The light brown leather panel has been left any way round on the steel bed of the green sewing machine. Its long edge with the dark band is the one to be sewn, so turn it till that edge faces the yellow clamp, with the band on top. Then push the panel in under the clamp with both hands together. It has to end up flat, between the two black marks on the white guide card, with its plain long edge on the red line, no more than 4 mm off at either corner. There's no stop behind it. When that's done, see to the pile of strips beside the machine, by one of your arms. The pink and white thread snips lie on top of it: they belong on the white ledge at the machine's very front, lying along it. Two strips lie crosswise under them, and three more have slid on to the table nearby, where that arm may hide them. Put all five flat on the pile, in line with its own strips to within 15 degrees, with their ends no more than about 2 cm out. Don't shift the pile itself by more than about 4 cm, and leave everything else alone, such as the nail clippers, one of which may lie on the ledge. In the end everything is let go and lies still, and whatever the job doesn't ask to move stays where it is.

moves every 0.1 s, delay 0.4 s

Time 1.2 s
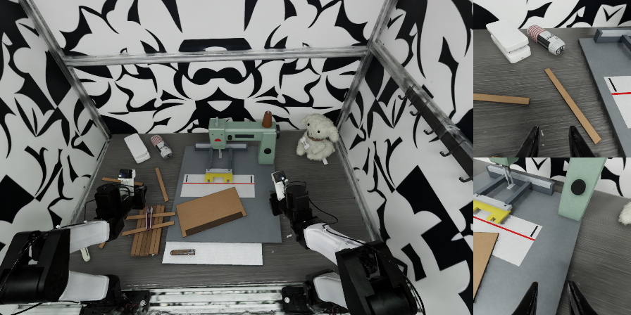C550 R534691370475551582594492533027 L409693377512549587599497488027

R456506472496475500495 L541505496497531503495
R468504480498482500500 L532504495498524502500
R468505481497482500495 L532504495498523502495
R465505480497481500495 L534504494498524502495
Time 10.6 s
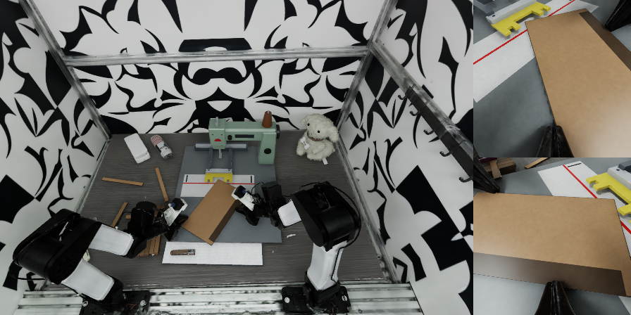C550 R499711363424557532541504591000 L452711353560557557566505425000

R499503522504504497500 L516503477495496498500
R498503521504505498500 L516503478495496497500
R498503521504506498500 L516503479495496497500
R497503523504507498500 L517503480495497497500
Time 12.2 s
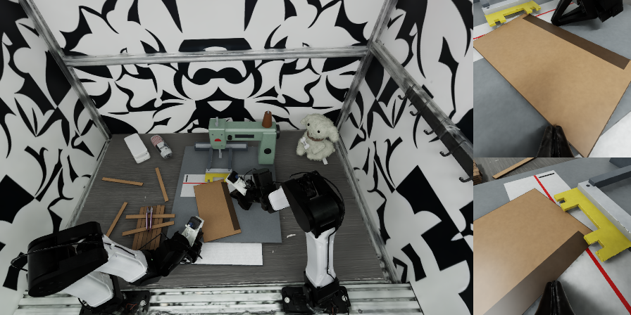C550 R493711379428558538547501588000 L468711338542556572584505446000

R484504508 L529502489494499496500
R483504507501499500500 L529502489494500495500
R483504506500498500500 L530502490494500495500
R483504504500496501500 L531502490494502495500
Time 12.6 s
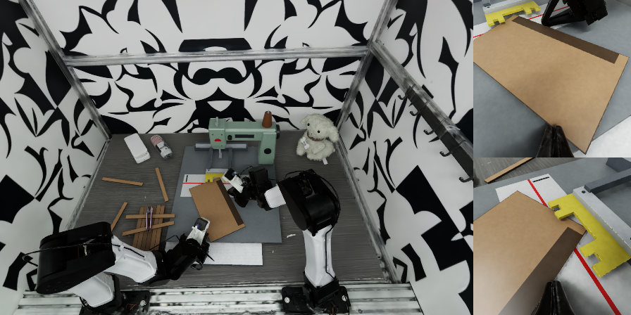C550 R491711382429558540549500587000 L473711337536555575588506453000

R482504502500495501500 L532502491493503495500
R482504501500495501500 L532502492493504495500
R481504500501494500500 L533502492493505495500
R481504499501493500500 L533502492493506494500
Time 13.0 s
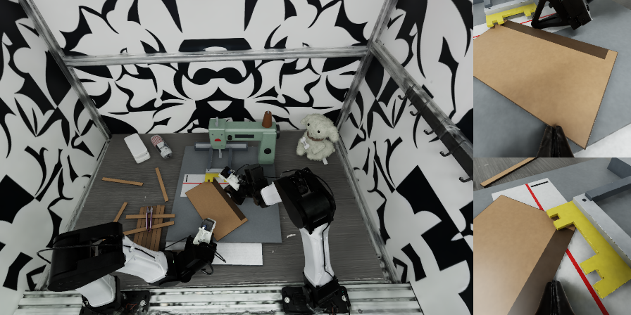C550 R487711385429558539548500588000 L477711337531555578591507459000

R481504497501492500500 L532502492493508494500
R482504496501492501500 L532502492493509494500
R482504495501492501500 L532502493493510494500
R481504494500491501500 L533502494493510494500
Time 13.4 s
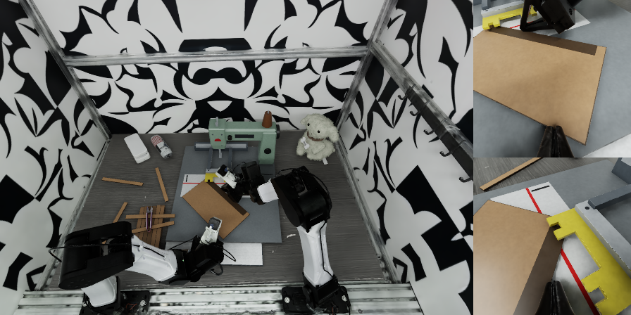C550 R484711386428559537546500589000 L482711338527555579592508462000

R480504493500491501500 L533502494493511494500
R480504492500491501500 L533502494493511494500
R480505491501491502500 L533502495493511495500
R480504491501491502500 L533502497493511495500
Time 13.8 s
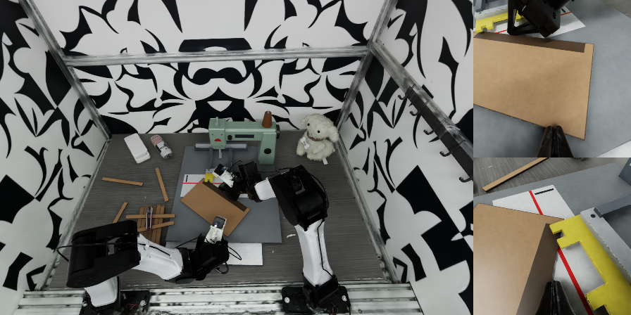C550 R482711387427559535543499590000 L485711339528555579592508463000

R479504490500491502500 L532502498493511495500
R479504489500491502500 L530502499494511495500
R479504488500491502500 L529502499494510495500
R483501493500492502500 L525497495494510495500
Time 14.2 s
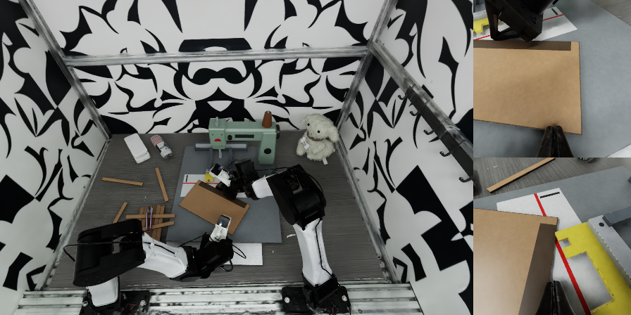C550 R479711387426560532539499592000 L489711340529555578592507461000

R486497497499493502500 L521493491494509495500
R489488499499494502500 L518483489495508495500
R490479502501494503500 L517473488495508495500
R490466503502495504500 L508466486495511495500
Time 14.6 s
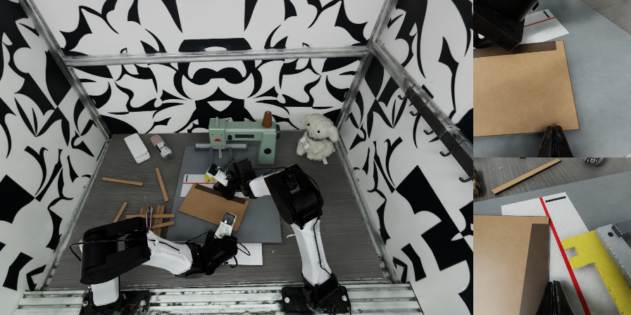C550 R476711387425559529536498593000 L493711341532556577591506458000

R490453504504495505500 L501458486497512493500
R494446504505497506500 L492459486499516490500
R497439505508497508500 L489460487501518486500
R497433509512498510500 L491461490502519483500
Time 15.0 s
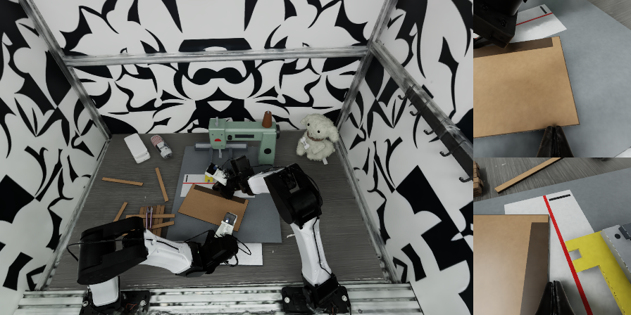C550 R475711387426563524533502594000 L493711340531560574589508455000

R505436505514500511500 L497458493504520481500
R515442500515502511500 L500457496504522480500
R522450495515503511500 L501456498505522480500
R520453493516503511500 L502456502506523480500
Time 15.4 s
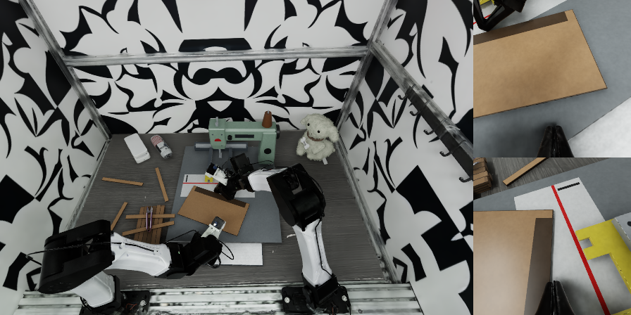C550 R477709382430569518533509594000 L479711334533569565583512445000

R515452493518503512500 L503455505507525480500
R512450493520503512500 L502457507508526481500
R502450506521502512500 L512458506510522483500
R499452506521503512500 L514459507511524484500
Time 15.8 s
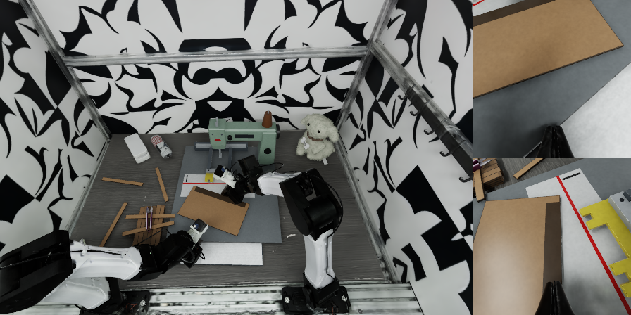C550 R487705375431570518537512592000 L466711331542572556575507434000

R498456502520504512500 L512459511511525484500
R503459490519505511500 L502458520512524484500
R497457502519504511500 L511457516514522484500
R490458503520504511500 L515457517515524485500
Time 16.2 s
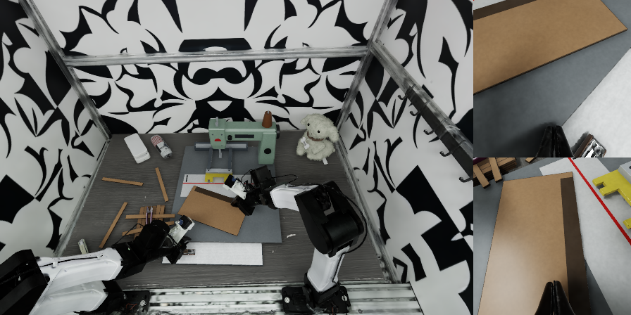C550 R495704364432570520539512591000 L457710331552572546567500426000

R484463499520504511500 L516457523516526486500
R485468486519504511500 L510458532516525486500
R485464499519504512500 L513458529518521487500
R481463504519505513500 L516459528519522488500
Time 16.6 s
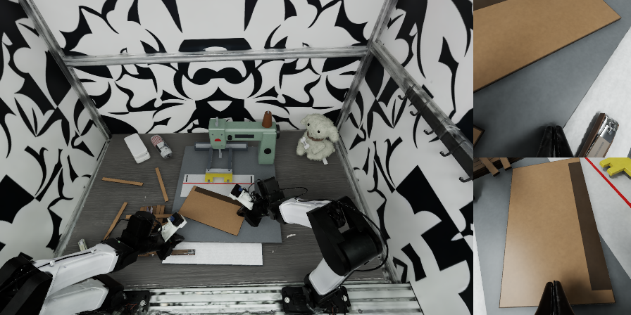C550 R501704354434571524544511589000 L451711332560572536557493418000

R477462506520505513500 L517459530520522488500
R476465500519504513500 L514461536519520488500
R476464503518504514500 L513461536520518488500
R477461512518505515500 L514463530520516489500
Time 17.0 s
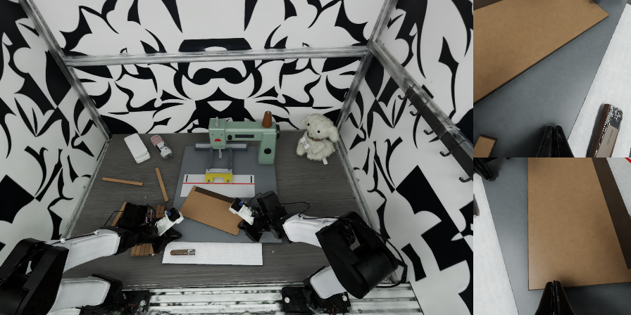C550 R502707343436572526546509588000 L448711335567570524545487412000

R476459515517505516500 L514464527519514490500
R476458516517504516500 L513465528518512490500
R476458516517503516500 L512465529518510490500
R476458515516503516500 L511466530518509490500
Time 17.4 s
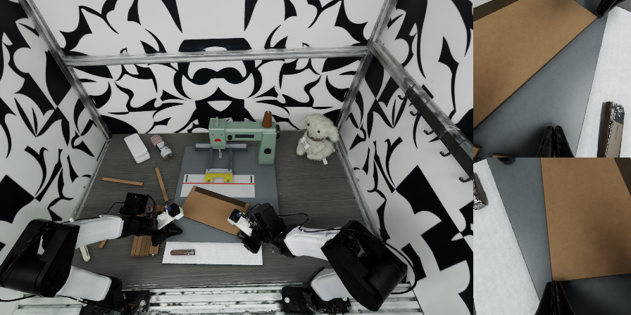C550 R501710335438573528547506588000 L448710339572568515534485407000

R476458515516502517500 L511467528518508490500
R476459514515502517500 L511467529518508490500
R476460514515502517500 L511467530518508490500
R476461514514502516500 L512467529518507490500
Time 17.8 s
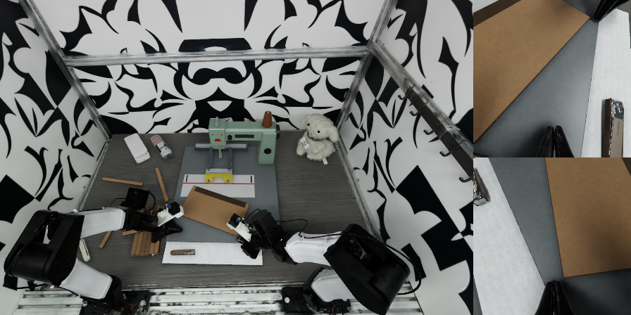C550 R500711332439573531549504587000 L448709340574567509525485404000

R477461515513501516500 L512467528518506490500
R478460517513501516500 L512468526517505491500
R477459519513501516500 L512468526517504491500
R476458519513501516500 L512468528517503491500
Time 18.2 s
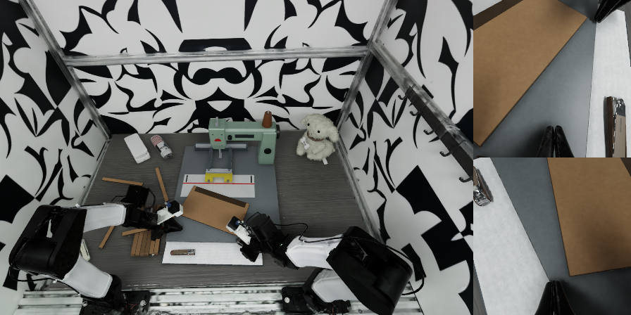C550 R500711330439572534550502586000 L448709342575566506521485403000

R476458518513500517500 L512468527518503491500
R477459518513500516500 L510470525516503492500
R479464517512500514500 L508476519514503493500
R483471515510500511500 L506483513510502495500
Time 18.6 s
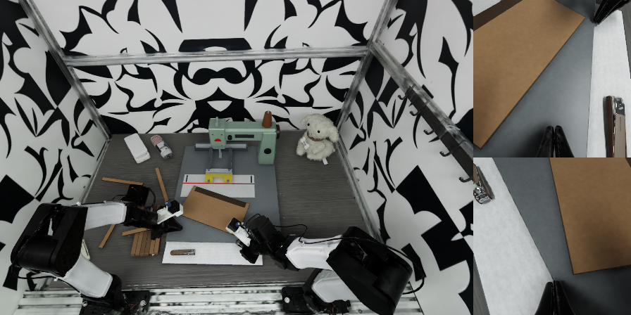C550 R500712329440572534551502586000 L448709342575566505519485403000

R486477512508499509500 L503491508507501497500
R488481510506499507500 L501497504503500499500
R492486508505500506500
R495491505503500503500
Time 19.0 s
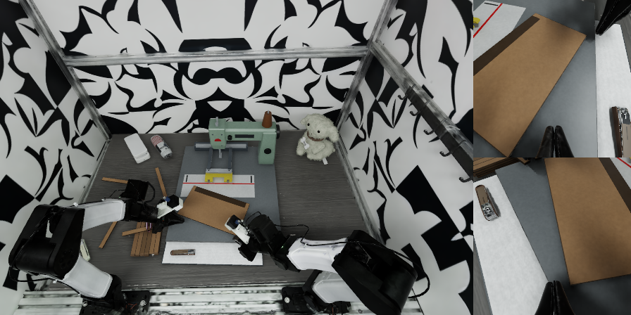C550 R497707331435567537551502586000 L450703346579561509517493402000

R498497502 L499502499
R500500501 L499502499
L499502499
L499502499
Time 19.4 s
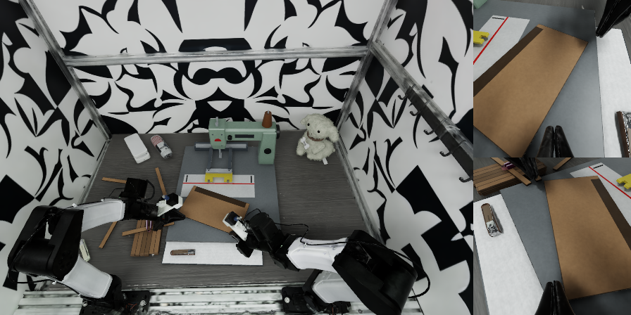C550 R494703334431560541551500586000 L451701348581558512515499401000

R501502499 L499502499
R501502499 L499502499
R501502499 L499502499
R501502499 L499502499
R501502499 L499501499
R501502499 L499502499
R501502499 L499502499
R494508498500501500500 L493508501
R488513498 L488514504
R489512499 L489514503500501501500
R492508502501503502500 L493517501
R494504506503504504500 L497515501500503500500
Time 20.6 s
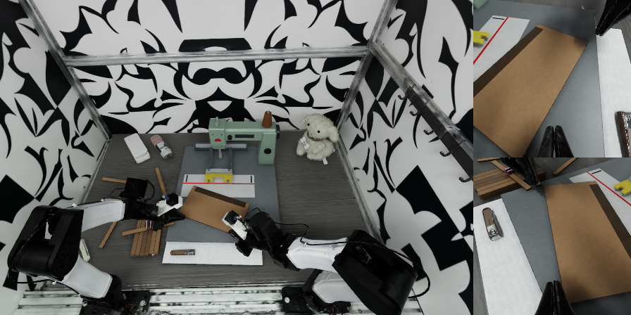C550 R493701334430559542551500586000 L451701349581558512515499401000

R495504504502504503500 L499512501
R498507503502503502500 L500512502
R500506502502502502500 L501510502502502499500
R501509501501502502500 L501512502
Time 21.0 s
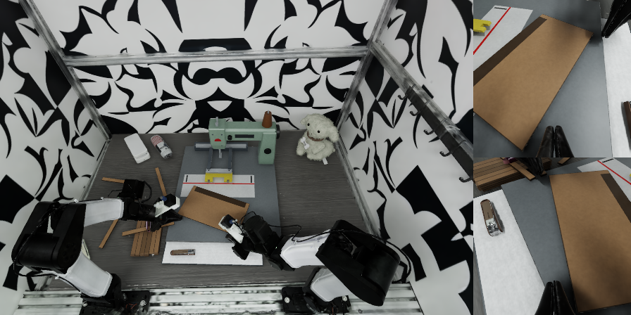C550 R491706333431561540550500586000 L447705349580559512517498401000

R503508499 L501510500
R504508499 L501511499
R503509499 L501512498
R504511499 L501514497
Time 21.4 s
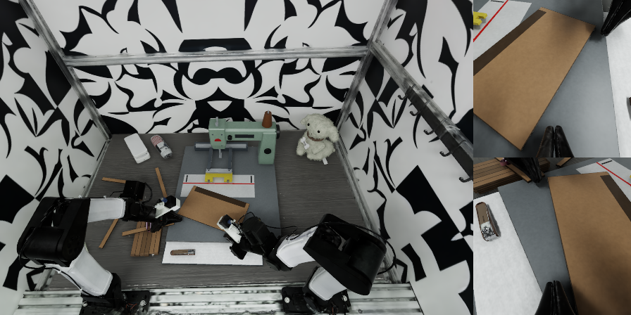C550 R489708334431559541551500586000 L447708350580559512516498401000

R505512498 L501513497
R504507498 L501510498
R505506497 L501508498
R506507497 L501508496
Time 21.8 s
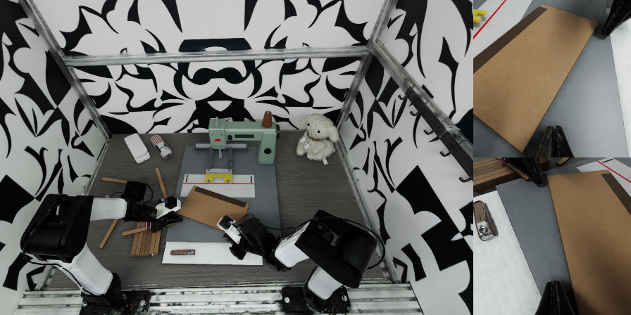C550 R489710334431559541551500586000 L447710350580559512516499401000

R506507496 L500508496
R506507497 L500508495
R507507496 L500508495
R506507497 L500508495
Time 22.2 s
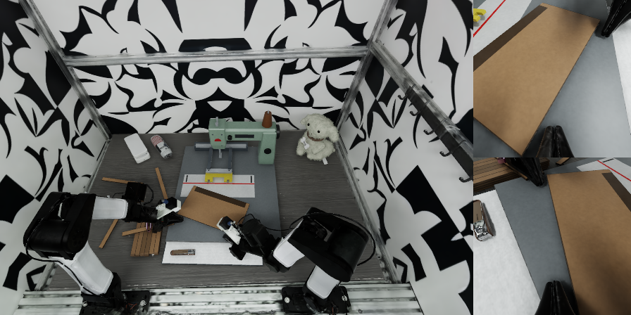C550 R488711335430558542551500586000 L447711351580559512515500401000

R505506497 L499508495
R504506497499501497500 L499507496
R504506497499501497500 L498507496497499502500
R504506498499500497500 L497507496497499502500
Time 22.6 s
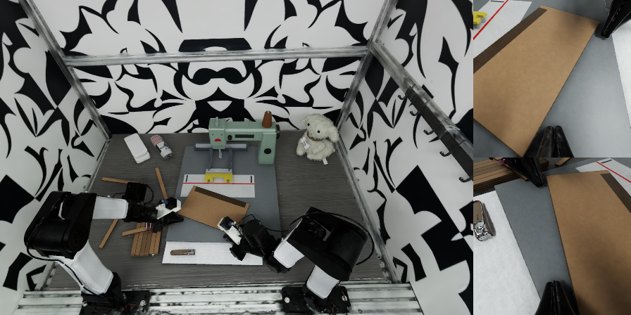C550 R489711335429557543552500585000 L447711351581557512515501401000

R504506497498500498500 L497507496497499503500
R504506497498500498500 L498506496497499502500
R504506497498500498500 L498506496497499503500
R504506498498500498500 L497506496497499503500
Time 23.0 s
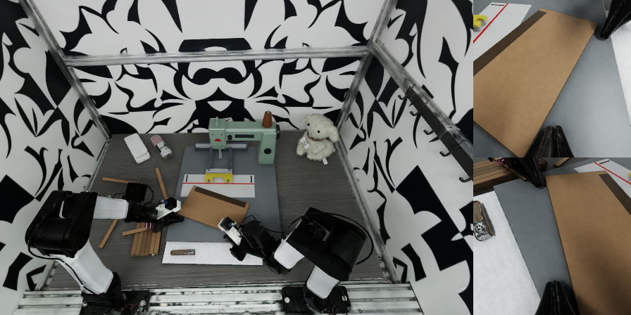C550 R489711334430556544553499585000 L448711351582556512514501401000

R503506498498500498500 L497506496497499503500
R503506497498500498500 L497506496497499503500
R503506497498499498500 L497506496497499503500
R503506497498500498500 L497506496497499503500
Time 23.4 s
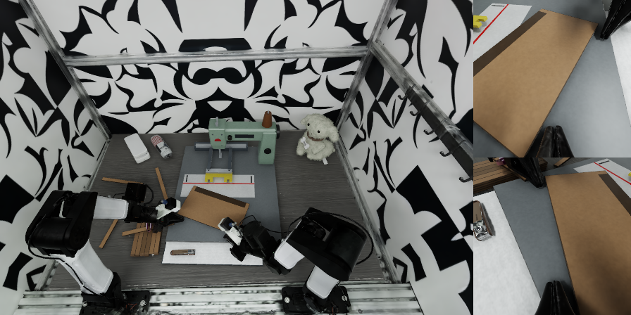C550 R489711334430556544553500585000 L448711351582555512514501401000

R503506497498500498500 L497506496497499503500
R502505497 L497506496497499503500
R502504498 L497506496497499503500
R502504498 L497506496497499503500
R502504498 L497506496497499503500
R502504498 L497506496497499503500
R502504498 L497506496497499503500
R502504499 L497506496497499503500
R502504499 L497506496497499503500
R502504499 L497506496497499503500
R502504498 L497506496497499503500
R502504498 L497506496497499503500
R503503500 L498505498497499503500
R504503502 L499503500497499503500
R504503505 L500503503497499503500
R505503508 L501503506497499503500
R512503515500498498500 L497503509497497503500
R520503524501497497500 L492503513499495503500
R520503528502496497500 L492503512499494503500
R514503525503493496500 L494503512500492503500
R508503522503492496500 L494503512500491504500
R508503523504492496500 L495503512501490504500
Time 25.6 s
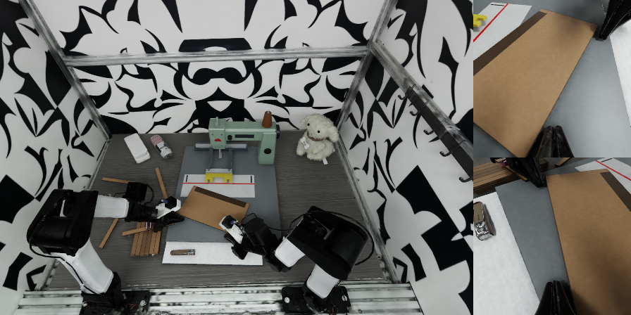C550 R490711336428556541551503586000 L448711351583555511514499401000

R509503524504493496500 L496503512501489505500
R510503526504494496500 L496503512501488505500
R510503527504494496500 L497503512501488506500
R510503528505495496500 L498503511502488506500
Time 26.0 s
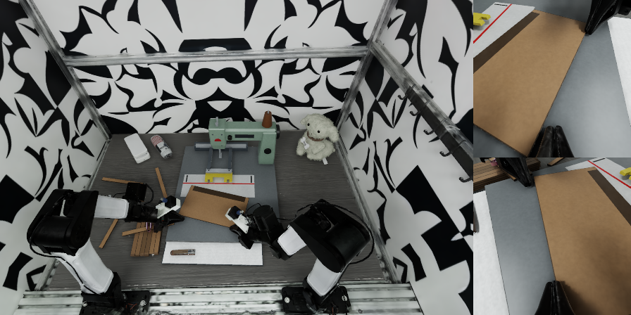C550 R494711343426556536546504589000 L448711352583554513517497401000

R511503529505497496500 L499503518502490506500
R511503530506500496500 L500503524501492506500
R512503532506502495500 L501503529501494506500
R512503534507503495500 L501503532501494505500
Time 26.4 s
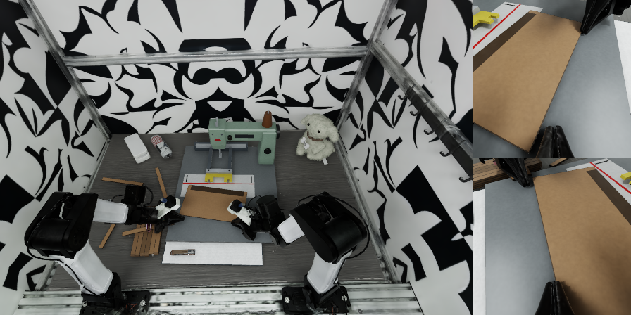C550 R495711349422556528538506592000 L448711352583553518524496403000

R513503537507505495500 L501503531500495505500
R513503538508505495500 L501503531500495505500
R514503540508506494500 L501503531500495505500
R514503541509506494500 L501503529500496504500
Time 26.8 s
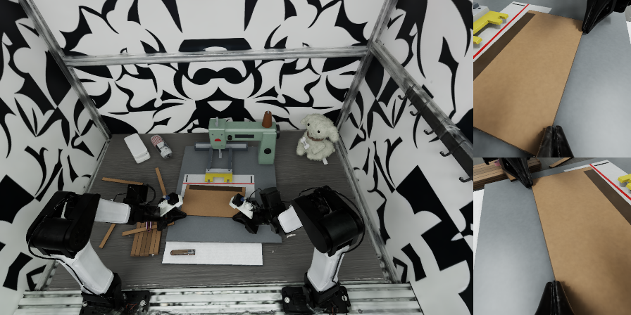C550 R496711353420556523533508594000 L449711355581554521527497404000

R514503542509506494500 L502503528499496504500
R515503542509506494500 L502503527499496503500
R515503543509506493500 L503503527499496503500
R515504543510506493500 L503503526499497503500
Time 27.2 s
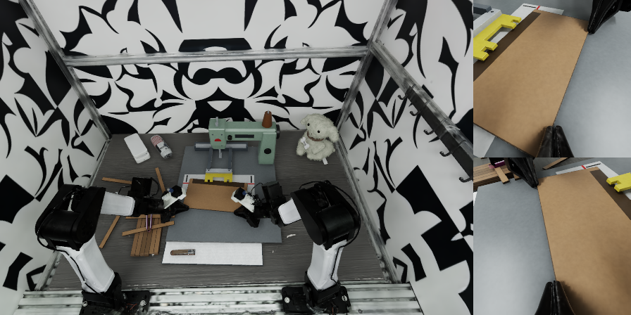C550 R498711359419555521531510594000 L451711364580555523528499404000

R515504544510514492500 L504504527499489503500
R515504544510521492500 L504504527499482503500
R514504543510528492500 L504504524498476503500
R513503544510533492500 L502504524498472503500
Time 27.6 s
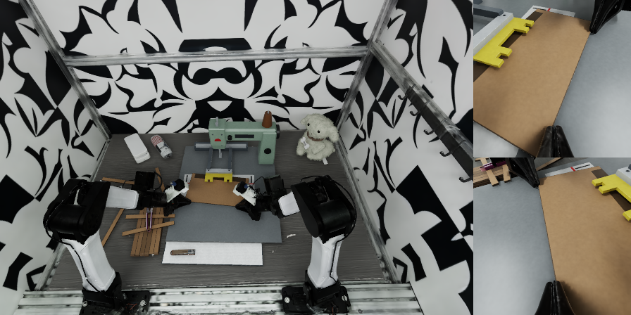C550 R499711364419555521531511594000 L452711370580555524529499404000

R514503543509536491500 L500504522498470503500
R515503541508538491500 L497504520498468503500
R516504537507539492500 L495504518497467502500
R517503534506539493500 L493504516497467501500
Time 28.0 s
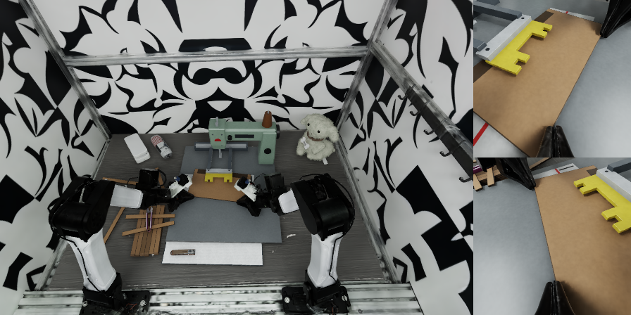C550 R500711369421555526538511592000 L454711376577555531537499407000

R517503531505539493500 L492504515496467501500
R518503529504539494500 L491504514496467501500
R518503526503538495500 L491505512496467500500
R518503524503537496500 L491505510496468500500
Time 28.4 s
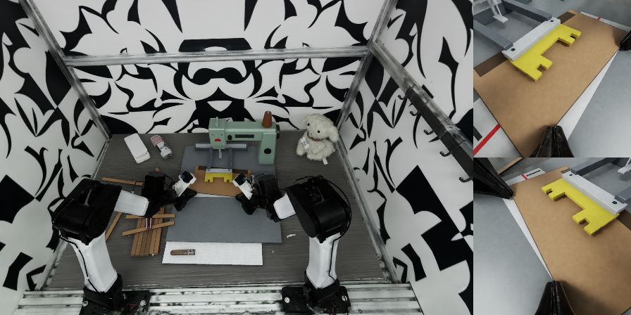C550 R499711376433557548562506579000 L457711381566556551561501421000

R517503522502536496500 L491505509496468499500
R516503521502535497500 L491505509496469499500
R516503518502535497500 L492505509496469499500
R515502516502534498500 L493504509496469499500
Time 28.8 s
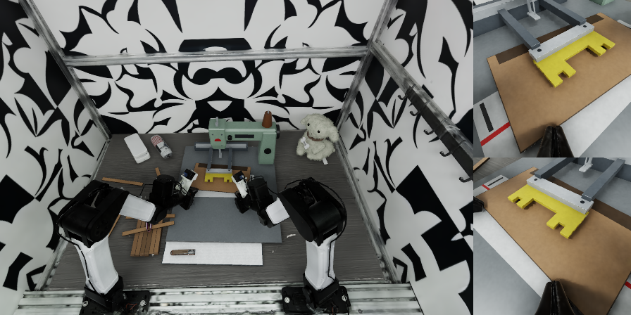C550 R499711380451558565582503558000 L458711385549556567580502440000

R515502512501526498500 L493504506496477499500
R514502509501517498500 L493504503497485498500
R512502507501510499500 L494505501497492498500
R510502506502507499500 L496504501497496499500
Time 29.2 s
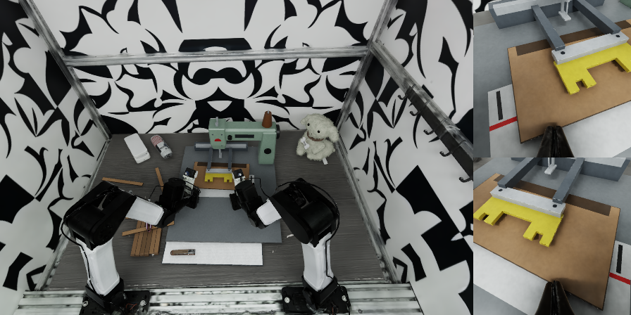C550 R499711384473558577595501532000 L458711387528556578593502465000

R509502506502506498500 L497505500497498499500
R508502506502505498500 L498505500497498499500
R508502506502504498500 L499504500497499499500
R507502506501504498500 L499504500
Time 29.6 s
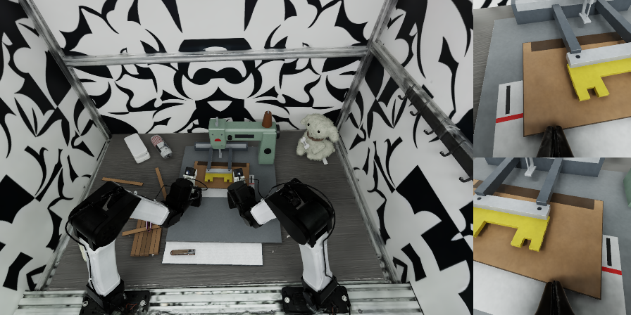C550 R500711385484559579598501519000 L457711388518557581598501478000

R507502505501503498500 L499504500
R507502505501503498500 L499504499
R507502505502503498500 L500503499
R506502505502503498500 L500503498
